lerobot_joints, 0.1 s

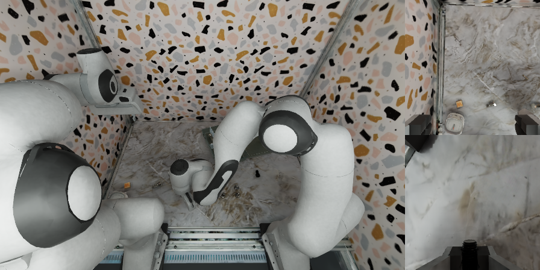R joints 29 32 32 -134 -45 157 24, 184 152 52, 0 2 -100, 86 52 1, 13. L joints 5 -27 8 -141 4 114 54, 390 406 383, -1 0 -100, 3 -100 0, 78. Camera -131 68 894, 65 -1 -76, 0 -100 1
{"right_j1.pos": 29.4, "right_j2.pos": 32.4, "right_j3.pos": 31.9, "right_j4.pos": -134.5, "right_j5.pos": -45.4, "right_j6.pos": 157.5, "right_j7.pos": 24.1, "right_grip.pos": 17, "left_j1.pos": 5.2, "left_j2.pos": -27.0, "left_j3.pos": 8.4, "left_j4.pos": -141.2, "left_j5.pos": 4.1, "left_j6.pos": 114.1, "left_j7.pos": 54.4, "left_grip.pos": 100}

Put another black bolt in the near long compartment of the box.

{"right_j1.pos": 11.9, "right_j2.pos": 22.6, "right_j3.pos": 39.6, "right_j4.pos": -141.9, "right_j5.pos": -36.2, "right_j6.pos": 155.3, "right_j7.pos": 7.4, "right_grip.pos": 0, "left_j1.pos": 5.2, "left_j2.pos": -27.0, "left_j3.pos": 8.4, "left_j4.pos": -141.2, "left_j5.pos": 4.1, "left_j6.pos": 114.1, "left_j7.pos": 54.4, "left_grip.pos": 100}
